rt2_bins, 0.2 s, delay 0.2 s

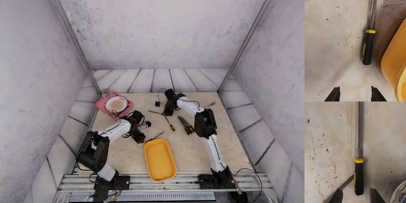R 475 -42 50, 20 27 -94, 95 -30 12, 32. L 247 148 62, 2 -24 -97, -76 -63 14, 39. Camera -133 60 888, 66 1 -75, -1 -100 -1

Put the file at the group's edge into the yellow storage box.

0 129 131 123 129 127 128 163 132 124 127 121 137 124 141
